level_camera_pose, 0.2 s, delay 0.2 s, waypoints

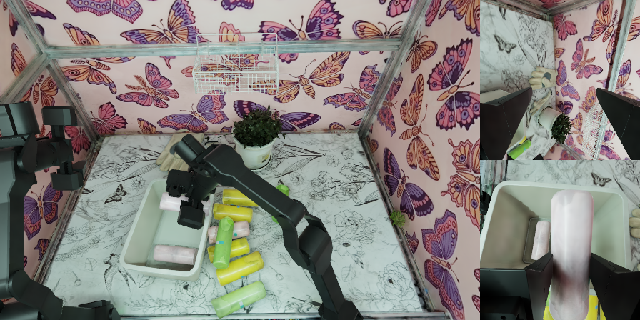R -157 678 397, -50 87 1, 5 1 100, 34. L -400 508 472, 0 62 78, 2 -78 62, 86. Camera 883, -1 77 63, 100 1 0
R461669349450587501505501600034 L400627368500562578502422562086

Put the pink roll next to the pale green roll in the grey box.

R449668346446584500508505600028
